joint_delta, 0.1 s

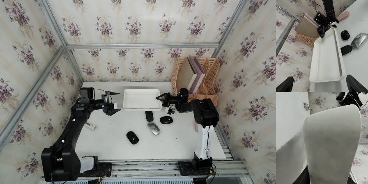R joints 4 126 64 59 -85 -92, 412 -99 156, 0 100 0, 1 0 100, 41. L joints 1 75 59 -26 65 88, 311 159 281, 34 -89 -29, -69 -3 -72, 89. Camera -127 49 895, 64 -1 -77, -1 -100 0

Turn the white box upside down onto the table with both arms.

R500500500500500500487 L541564454665609572501
